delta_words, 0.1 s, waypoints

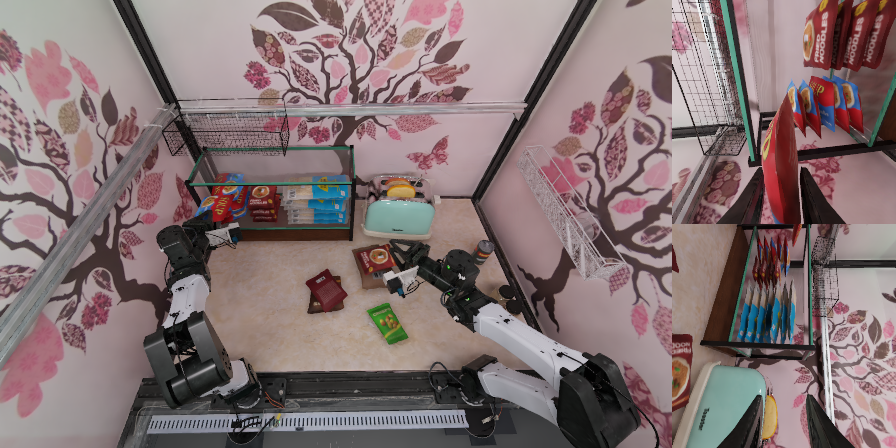R 158 630 436, -70 9 70, -7 -100 5, 37. L -388 615 538, -2 14 99, -2 99 -14, 28. Camera 883, -1 77 64, 100 1 0

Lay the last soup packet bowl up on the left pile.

R right 0 tipaway 0 L left 5 down 4 away 1 tipnear 1 tipright 1 close 3
